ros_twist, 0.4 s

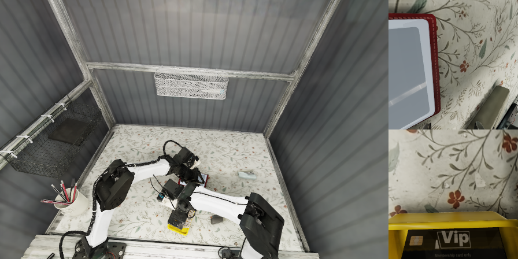R 156 -14 60, 6 18 -98, 95 -30 0, 95. L 307 -104 62, -8 -71 -70, -18 -68 71, 33. Camera -78 -69 843, 70 1 -71, 5 -100 3

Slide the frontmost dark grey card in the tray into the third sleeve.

right_twist: {linear: {x: 0.000, y: 0.001, z: 0.000}, angular: {x: 0.00, y: 0.00, z: 0.00}}
right_gripper: {position: 0.096}
left_twist: {linear: {x: 0.015, y: 0.075, z: 0.057}, angular: {x: 0.00, y: 0.00, z: -0.01}}
left_gripper: {position: 0.009}
